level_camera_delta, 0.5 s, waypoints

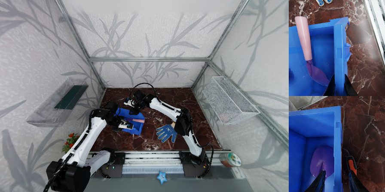R -111 642 357, -64 77 -3, 25 25 94, 41. L -140 632 226, 43 90 4, -25 16 -95, 11. Camera 789, 0 77 64, 100 0 0

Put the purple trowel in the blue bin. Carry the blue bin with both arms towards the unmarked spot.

R498505502503501499459 L499500501500499500489
